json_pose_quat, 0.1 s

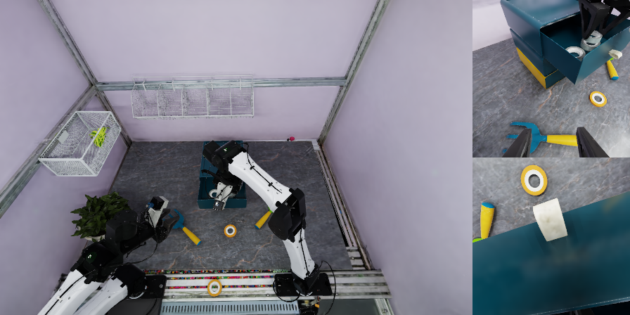R 302 -35 194, 9 1 -100, 34 94 4, 41. L 193 168 208, 69 -54 -48, -61 -79 1, 45. Camera -115 -65 899, 64 0 -77, -1 -100 -1
{"right": {"position": [0.302, -0.035, 0.194], "rotation": [0.044, 0.172, 0.984, 0.011], "gripper": 0.041}, "left": {"position": [0.193, 0.168, 0.208], "rotation": [0.167, 0.816, -0.274, 0.481], "gripper": 0.045}}

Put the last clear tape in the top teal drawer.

{"right": {"rotation": [0.044, 0.172, 0.984, 0.006], "gripper": 0.056}, "left": {"position": [0.193, 0.168, 0.207], "gripper": 0.046}}
